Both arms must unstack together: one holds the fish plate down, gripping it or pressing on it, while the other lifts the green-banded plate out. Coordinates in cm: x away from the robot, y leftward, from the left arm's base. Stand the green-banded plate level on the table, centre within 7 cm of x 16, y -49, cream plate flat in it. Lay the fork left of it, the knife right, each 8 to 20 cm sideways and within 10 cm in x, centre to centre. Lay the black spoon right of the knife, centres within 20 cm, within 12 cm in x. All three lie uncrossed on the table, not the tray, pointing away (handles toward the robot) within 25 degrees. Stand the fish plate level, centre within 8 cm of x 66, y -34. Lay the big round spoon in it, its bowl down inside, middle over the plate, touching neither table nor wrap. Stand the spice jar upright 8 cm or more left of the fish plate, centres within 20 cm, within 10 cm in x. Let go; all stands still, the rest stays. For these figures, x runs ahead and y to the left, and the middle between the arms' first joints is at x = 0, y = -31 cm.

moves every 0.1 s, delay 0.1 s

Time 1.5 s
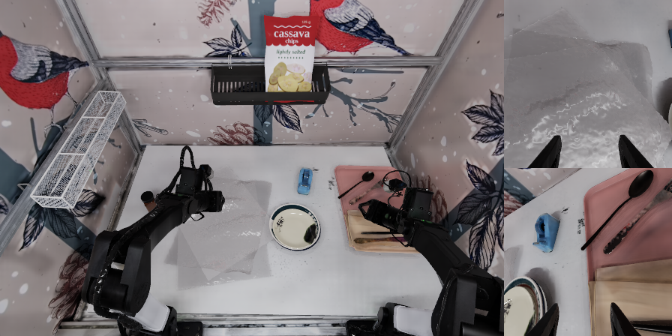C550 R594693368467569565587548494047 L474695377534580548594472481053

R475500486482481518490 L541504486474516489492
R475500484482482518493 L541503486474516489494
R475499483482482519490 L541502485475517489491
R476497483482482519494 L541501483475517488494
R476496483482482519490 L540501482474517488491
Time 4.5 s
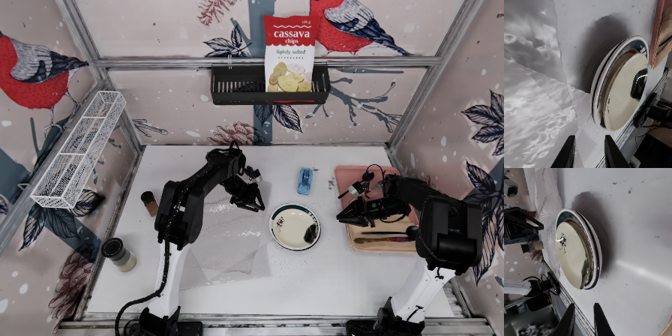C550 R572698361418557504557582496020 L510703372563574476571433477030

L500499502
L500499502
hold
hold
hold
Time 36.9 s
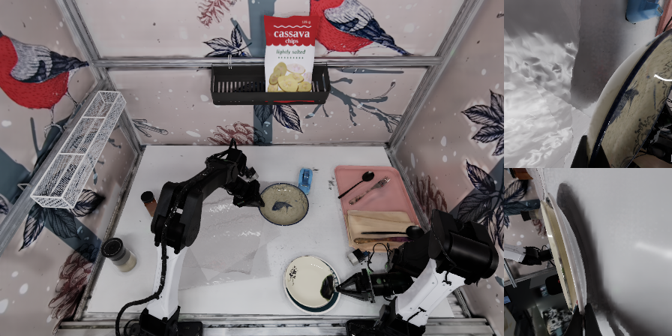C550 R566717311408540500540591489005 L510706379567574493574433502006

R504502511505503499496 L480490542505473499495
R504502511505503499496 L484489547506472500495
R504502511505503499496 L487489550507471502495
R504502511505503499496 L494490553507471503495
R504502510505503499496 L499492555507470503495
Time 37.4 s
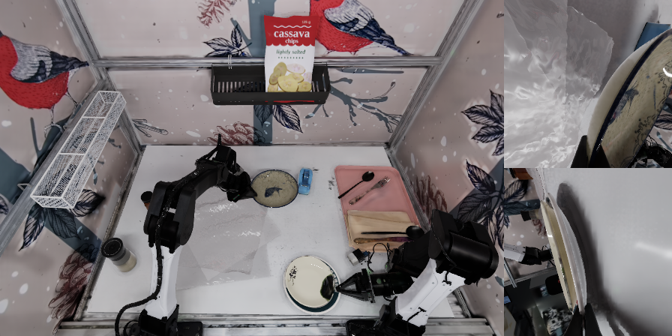C550 R566717311408540500540591489005 L505706391567573512569433527006

R504502511505503499496 L504492560507470503495
R504502510505503499496 L508495565508470504495
R504502510505503499496 L512501565507470504495
R504502511505503499496 L511507561506469505495
R504502511505503499496 L508511558505469505495
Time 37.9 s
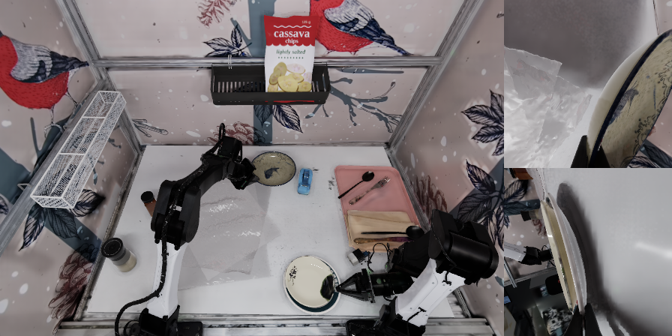C550 R566717311408540500540591489005 L509704408559575531559434547006

R504502510505503499496 L504510557506470506495
R504502511505503499496 L499506547507476505495
R504502510505503499496 L496510536507481505495
R504502511505503499496 L494514528506485506495
R504502511505503499496 L495514525507488506495
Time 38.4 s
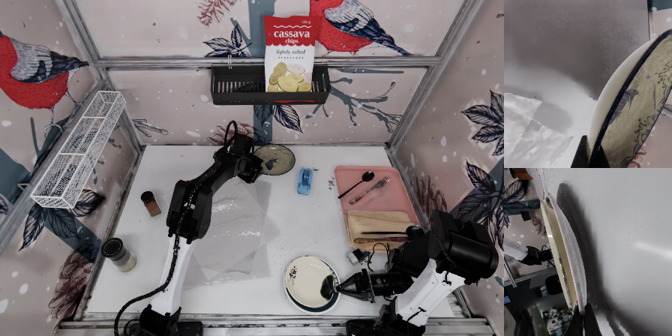C550 R566717311408540500540591489005 L511708419549577541549437560006

R504502510505503499496 L497514523507491505495
R504502511505503499496 L497512519508493505495
R504502511505503499496 L497508520509494505495
R504502511505503499496 L497506520510495505495
R504502511505503499496 L498506520510495504495
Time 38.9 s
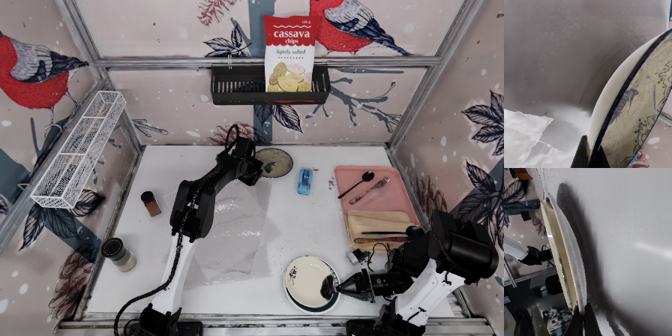C550 R566717311408540500540591489005 L511714419546579540548440564006

R504502511505503499496 L498507521510495504495
R504502510505503499496 L498509521510495504495
R504502510505503499496 L498509520510495504495
R504502511505503499496 L498507520510495504495
R504502511505503499496 L497505519510495504495
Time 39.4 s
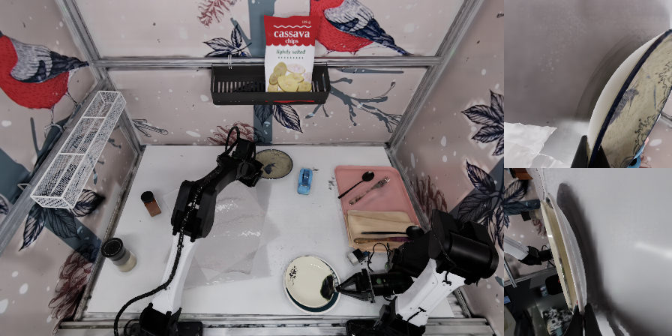C550 R566717311408540500540591489005 L511716419546579540548440564006

R504502511505503499496 L497504518510495504495
R504502511505503499496 L497504518510495504495
R504502511505503499496 L497504517509495505495
R504502511505503499496 L497505517509495505495
R504502511505503499496 L497504516508495504495
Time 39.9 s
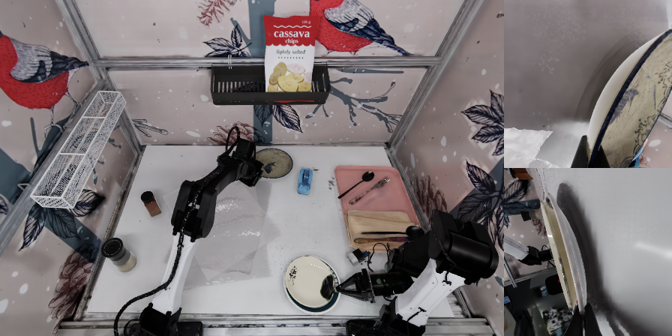C550 R566717311408540500540591489005 L511716421545579542548439563006

R504502511505503499496 L497502514507496503495
R504502510505503499496 L496501511505497502495
R504502511505503499496 L496500507504497502495
R504502511505503499496 L497499504
R504502511505503499496 L498499502
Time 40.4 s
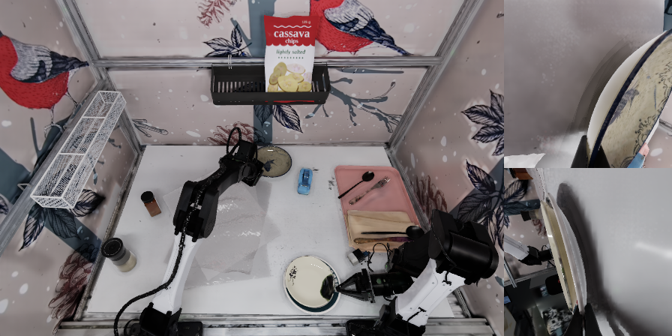C550 R566717311408540500540591489005 L511718424542577549548436560006

R504502511505503499496 L499498500
R504502510505503499496 L499498499
R504502511505503499496 L499498499
R504502511505503499496 L499498499
R504502510505503499496 L499498499
R504502511505503499496 L499498499
R504502511505503499496 L500498499
R504502511505503499496 L500498499
R504502511505503499496 L500498499
R504502511505503499496 L500498499
R504502511505503499496 L500498499
R504502511505503499496 L499498499
R504502511505503499496 L500498499
R504501511508502499496 L500499499
R505500511510501498496 L500500499
R505500511510501498496
R505500511510501498496
R505499511509501497514 L500499499499501500517
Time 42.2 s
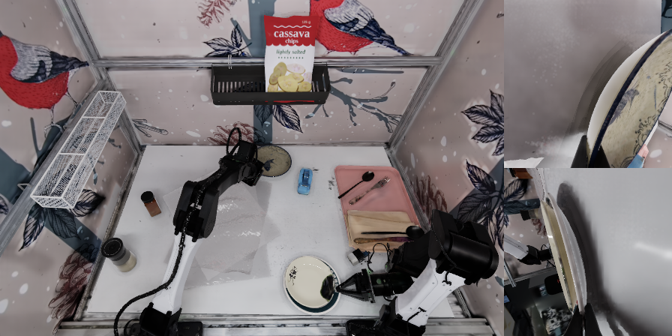C550 R566717311408540500540591491005 L511718424541577549548436560006

R505498511509502495511 L500498499499501500517
R511495511508502496508 L499495499499501500517
R516492510506502498500 L499494498499500500505
R520488508504503500500 L495491494
R520484505503502502500 L492487490
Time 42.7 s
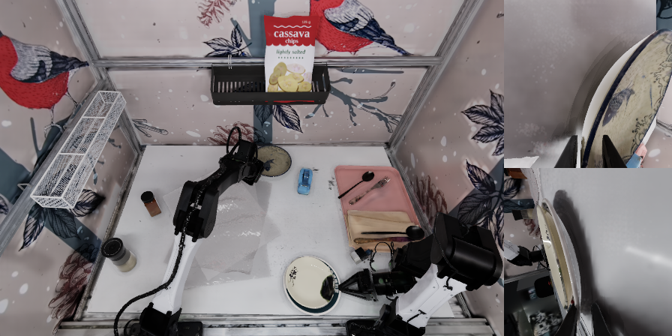C550 R571718313411546503546589495015 L511716425541576550548435559026

R518473503502501502500 L489485486
R516461501 L487487484
R515460507499507498500 L487487485
R516463513498514493500 L488484486
R514472516496519490500 L487477486
